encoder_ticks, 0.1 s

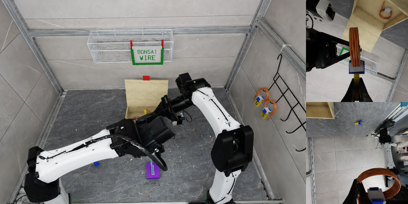R joints 16 104 100 -76 -62 105, 309 -62 286, -16 87 -46, -99 -15 6, 5. L joints -71 102 109 -63 -57 103, 263 -38 342, 89 -3 -46, -18 90 -39, 7. Camera -129 -58 885, 65 0 -76, -1 -100 -1
2234,3230,3186,1186,1344,3248,5,1236,3206,3286,1336,1403,3220,7

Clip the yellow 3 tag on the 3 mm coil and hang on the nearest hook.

2234,3230,3183,1190,1348,3252,0,1236,3199,3275,1344,1402,3224,30
